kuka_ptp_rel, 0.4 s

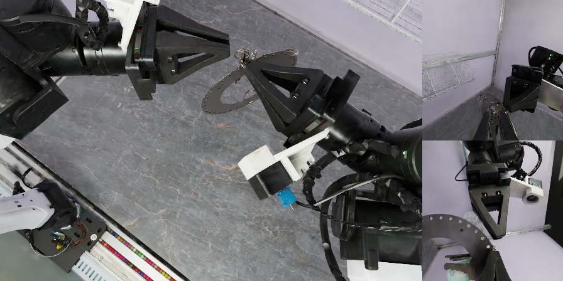R joints 31 102 98 17 -60 -71, 336 63 451, -2 99 11, 14 -11 98, 2. L joints -13 69 76 -2 41 -10, 331 116 463, 59 -81 4, -80 -58 13, 10. Camera 169 7 769, 22 16 -96, 58 -81 0

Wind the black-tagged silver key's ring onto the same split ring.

R: GRIP(0.0)
L: PTP_REL {A1 -1.27, A2 9.90, A3 24.35, A4 -31.21, A5 -3.42, A6 9.92}
L: GRIP(9.2)
